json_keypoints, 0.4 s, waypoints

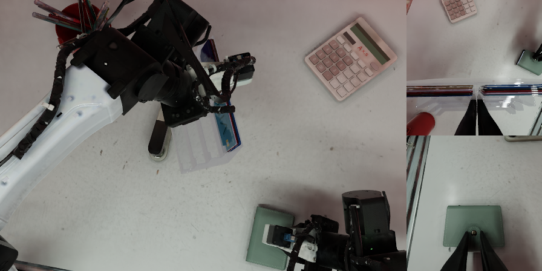R 175 -142 31, 3 64 -77, 100 -6 -2, 20. L 370 43 168, 15 -39 -91, -92 -40 2, 2. Camera 158 -5 817, 23 6 -97, 18 -98 -1
{"right": {"points": [171.6, -218.1, 123.7, 154.5, -140.4, 31.6, 194.9, -142.9, 30.9]}, "left": {"points": [351.5, 89.7, 276.8, 360.2, 38.7, 168.0, 380.0, 47.4, 167.6]}}

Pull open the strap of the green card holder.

{"right": {"points": [171.6, -218.1, 123.6, 164.5, -141.1, 31.3, 184.4, -142.3, 30.9]}, "left": {"points": [316.6, 132.8, 270.0, 340.7, 90.6, 159.8, 356.1, 103.4, 160.1]}}
